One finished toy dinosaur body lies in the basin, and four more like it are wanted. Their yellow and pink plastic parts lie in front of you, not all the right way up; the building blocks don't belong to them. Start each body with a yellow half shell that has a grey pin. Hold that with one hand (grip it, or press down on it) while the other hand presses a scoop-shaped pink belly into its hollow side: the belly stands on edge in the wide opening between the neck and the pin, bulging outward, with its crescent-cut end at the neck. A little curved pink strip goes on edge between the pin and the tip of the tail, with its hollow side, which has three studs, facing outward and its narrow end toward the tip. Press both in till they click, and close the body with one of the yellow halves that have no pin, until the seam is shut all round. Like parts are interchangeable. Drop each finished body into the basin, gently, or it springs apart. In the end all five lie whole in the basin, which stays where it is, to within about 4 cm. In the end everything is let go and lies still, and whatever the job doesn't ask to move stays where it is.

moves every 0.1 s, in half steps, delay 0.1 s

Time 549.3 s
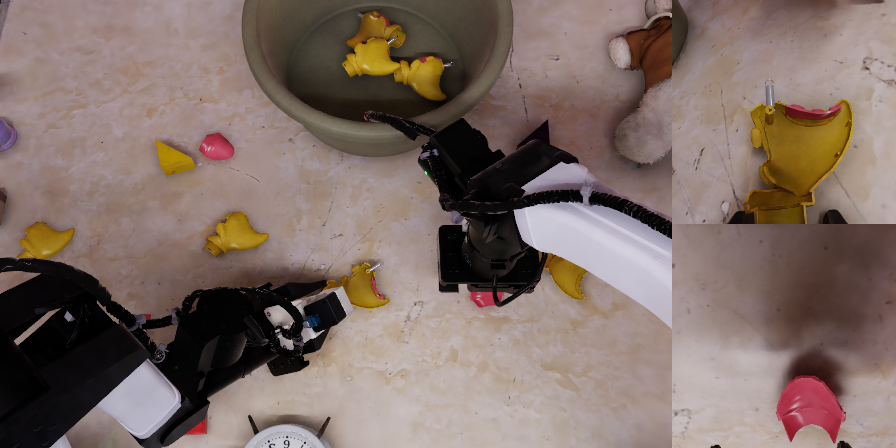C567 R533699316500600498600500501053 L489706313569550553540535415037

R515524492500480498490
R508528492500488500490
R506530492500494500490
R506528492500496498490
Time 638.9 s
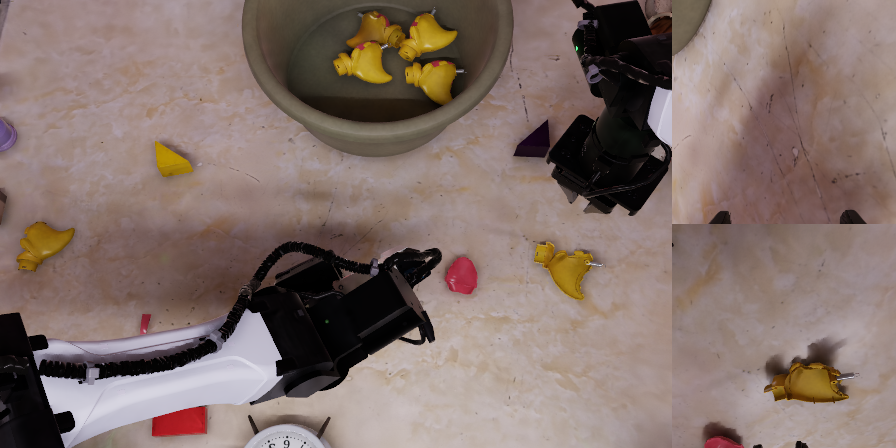C567 R563683333500600498578498437016 L487693314499580560542555427052

L367508439430540534500
L367508441430542526500
L374506441430544518500
L380508442432544509500
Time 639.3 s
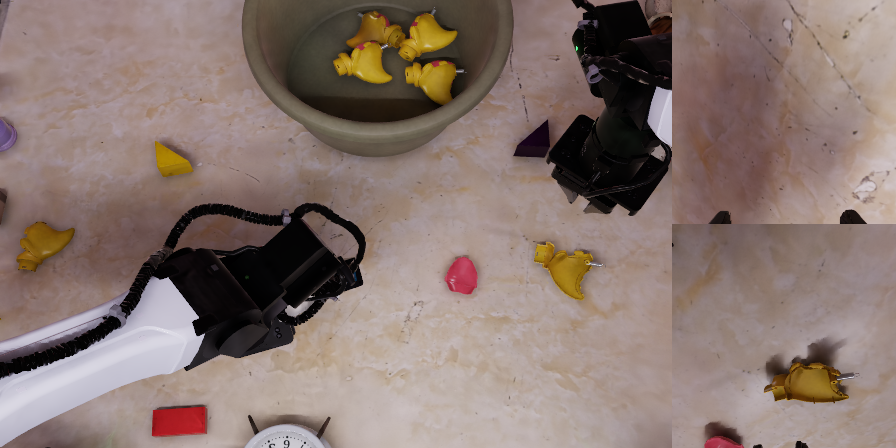C567 R563683333500600498578498437016 L467693311493593536523537410052

L388508441435544502500
L400508457447542493500
L409508473456538488500
L414520478466532488500
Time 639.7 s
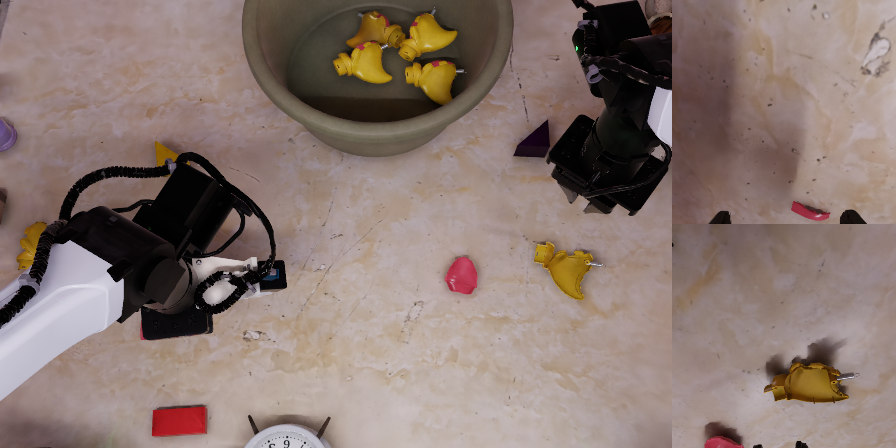C567 R563683333500600498578498437016 L447693310493599514511514402052

L418532477470524489500
L449538463473520490500
L481538459475516492500
L506522466481512490500
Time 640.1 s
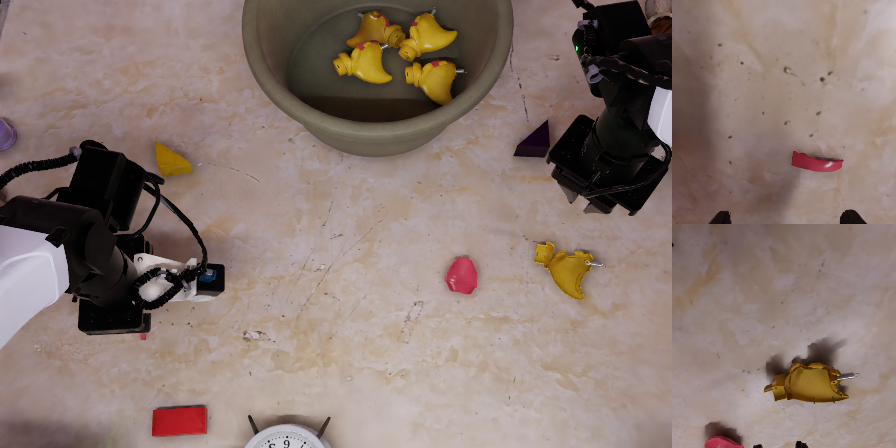C567 R563683333500600498578498437016 L433698309495600503504503400052

L512510474487508491500
L512504481489504490500
L512502481489502490500
L511502479490500492500
